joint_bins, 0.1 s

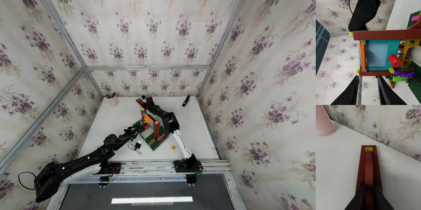R joints 30 154 124 -3 -7 -4, 594 69 45, 67 54 -52, 62 -78 -2, 14. L joints -50 48 15 35 -1 91, 211 58 234, 66 -75 1, 3 1 -100, 35. Camera -128 -71 883, 65 -1 -76, -2 -100 0

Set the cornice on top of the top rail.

128 128 128 128 128 128 0 128 128 128 128 128 128 110
